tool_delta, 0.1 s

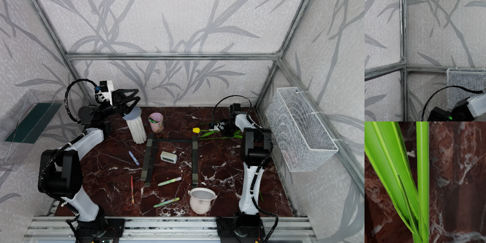R 238 855 621, -25 92 31, 6 -30 95, 2. L -188 469 526, 90 -31 30, 31 -3 -95, 46. Camera 885, 0 77 64, 100 0 0

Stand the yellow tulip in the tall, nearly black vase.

R592513426488533510498 L500500500500500500499
